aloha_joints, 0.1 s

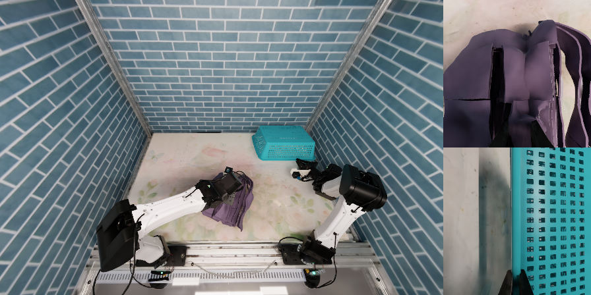R joints -30 120 43 60 -55 -98, 441 -397 82, 88 44 -17, 20 -2 98, 8. L joints -56 86 59 -36 -14 -34, 231 27 124, 44 -25 -86, -35 -93 9, 23. Camera -56 60 799, 64 -1 -77, -1 -100 1
[-0.983, 1.502, 1.036, -0.620, -0.237, -0.593, 0.25, -0.519, 2.092, 0.753, 1.044, -0.956, -1.711, 0.08]

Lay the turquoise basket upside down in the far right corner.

[-0.977, 1.512, 1.014, -0.605, -0.236, -0.586, 0.01, -0.516, 2.090, 0.760, 1.007, -0.948, -1.734, 0.00]
